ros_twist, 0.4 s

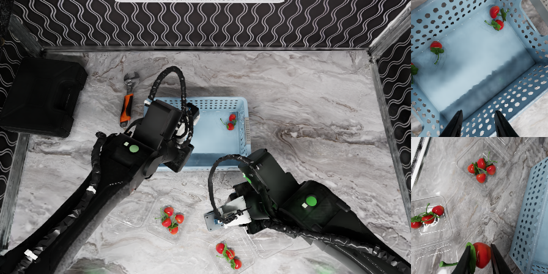R 218 -44 137, -2 46 -89, 95 29 13, 23. L 372 78 120, 31 -31 -90, -59 -80 7, 37. Camera 179 29 772, 32 -2 -95, -1 -100 2

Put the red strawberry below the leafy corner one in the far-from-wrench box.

right_twist: {linear: {x: -0.137, y: 0.014, z: -0.013}, angular: {x: -0.16, y: -0.07, z: 0.17}}
right_gripper: {position: 0.018}
left_twist: {linear: {x: 0.079, y: -0.113, z: -0.008}, angular: {x: -0.08, y: -0.06, z: -0.09}}
left_gripper: {position: 0.038}
